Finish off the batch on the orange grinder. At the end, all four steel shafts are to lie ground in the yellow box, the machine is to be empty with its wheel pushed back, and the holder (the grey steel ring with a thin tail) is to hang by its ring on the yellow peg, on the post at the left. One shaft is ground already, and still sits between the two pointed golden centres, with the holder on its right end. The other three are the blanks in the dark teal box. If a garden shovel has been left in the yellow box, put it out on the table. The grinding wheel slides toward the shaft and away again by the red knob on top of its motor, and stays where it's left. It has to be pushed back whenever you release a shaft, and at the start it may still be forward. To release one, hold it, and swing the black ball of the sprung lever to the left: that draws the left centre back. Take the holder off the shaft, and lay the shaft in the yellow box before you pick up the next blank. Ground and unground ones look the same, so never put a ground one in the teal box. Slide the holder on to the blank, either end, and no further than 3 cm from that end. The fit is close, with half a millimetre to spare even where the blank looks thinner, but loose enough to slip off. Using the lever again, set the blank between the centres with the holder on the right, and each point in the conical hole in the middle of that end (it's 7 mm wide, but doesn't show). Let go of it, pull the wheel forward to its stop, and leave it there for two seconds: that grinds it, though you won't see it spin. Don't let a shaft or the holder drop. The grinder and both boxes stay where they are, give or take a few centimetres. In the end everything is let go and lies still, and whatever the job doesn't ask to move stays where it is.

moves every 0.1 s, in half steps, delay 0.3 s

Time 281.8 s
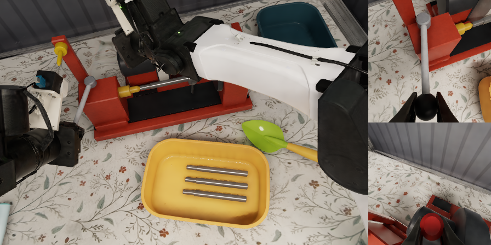C561 R462610365446552567578502562024 L437618311506577563599504486028

R511500478493500493500 L493500496499488494500
R510500482495500493500 L493502496499488494500
R509500487495500495500 L493502496499488494500
R506498491 L493502496499488494500
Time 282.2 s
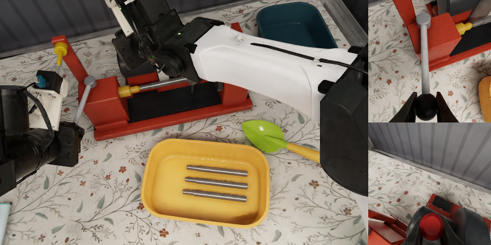C561 R462610363447553566579502562024 L437618311506577563599504486028

R506496491 L493502496499488494500
R506496491 L493502496499488494500
R506496491 L493502496499488494500
R506496491 L493502496499488494500
R506496491 L493502496499488494500
R506496491 L493502496499488494500
R506496491 L493502496499488494500
R506496491 L493502496499488494500
R506496491 L493502496499488494500
R506496491 L493502496499488494500
R506496491 L493502496499488494500
R506496491 L493502496499488494500
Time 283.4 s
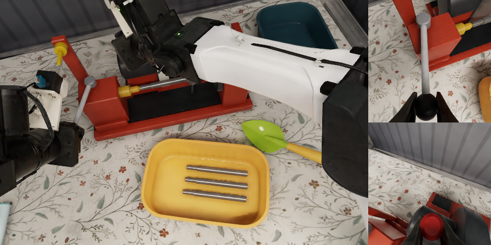C561 R462610363447553566579502562024 L437618311506577563599504486028

R506496491 L493500496499488494500
R506496491 L493502496499488494500
R506496491 L493502496499488494500
R506496491 L493502496499488494500
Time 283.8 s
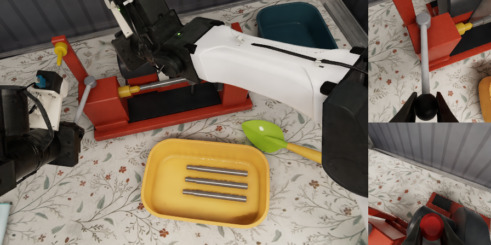C561 R462610363447553566579502562024 L437618311506577563599504486028

R506496491 L493502496499488494500
R506496491 L493502496499488494500
R506496491 L493502496499488494500
R506496491 L493502496499488494500
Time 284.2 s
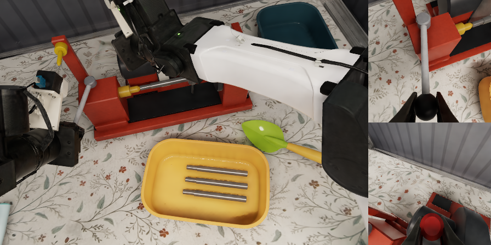C561 R462610363447553566579502562024 L437618311506577563599504486028

R506496491 L493502496499488494500
R506496491 L493502496499488494500
R506496491 L493502496499488494500
R506496491 L493502496499488494500
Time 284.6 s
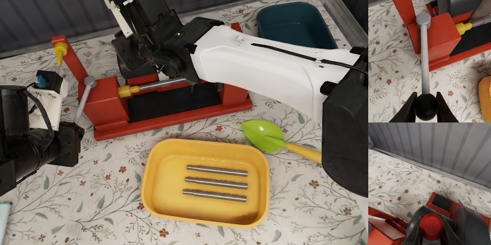C561 R462610363447553566579502562024 L437618311506577563599504486028

R506496491 L493502496499488494500
R506496491 L493502496499488494500
R506496491 L493502496499488494500
R506496491 L493502496499488494500
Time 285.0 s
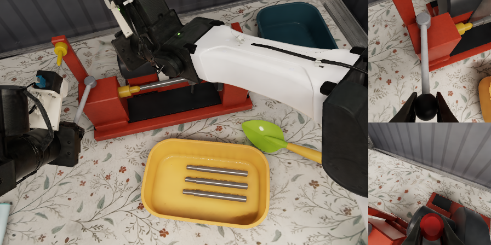C561 R462610363447553566579502562024 L437618311506577563599504486028

R506496491 L493502496499488494500
R505496495 L493500496499488494500
R504498501 L493502496499488494500
R502496513 L493502496499488494500
